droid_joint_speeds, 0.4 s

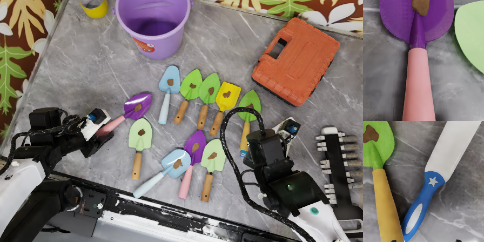R joints 33 75 46 -40 21 45, 264 -199 96, 46 -13 -88, -27 -96 0, 40. L joints 17 61 13 -15 33 44, 214 269 22, 51 -43 -75, -61 -79 4, 47. Camera 146 3 756, 21 6 -98, 25 -97 0

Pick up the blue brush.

[-0.22, 0.60, 0.49, -0.21, -0.07, 0.41, 0.58, 0.00, 0.00, 0.00, 0.00, -0.01, 0.00, 0.50]
